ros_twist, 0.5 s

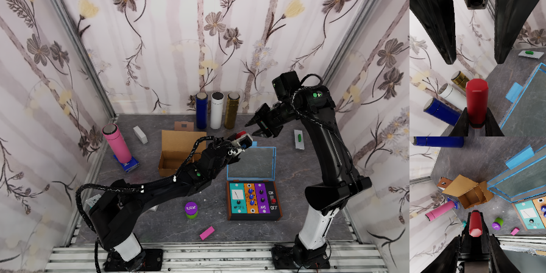R 352 -117 341, 25 52 -82, -53 -64 -56, 38. L 357 -69 280, 82 -56 -12, -51 -63 -58, 19. Camera -116 62 882, 62 -2 -78, -1 -100 1

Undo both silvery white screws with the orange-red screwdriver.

right_twist: {linear: {x: 0.006, y: 0.019, z: -0.021}, angular: {x: 0.02, y: -0.03, z: -0.01}}
right_gripper: {position: 0.038}
left_twist: {linear: {x: 0.000, y: -0.001, z: 0.002}, angular: {x: 0.00, y: -0.01, z: 0.00}}
left_gripper: {position: 0.005}
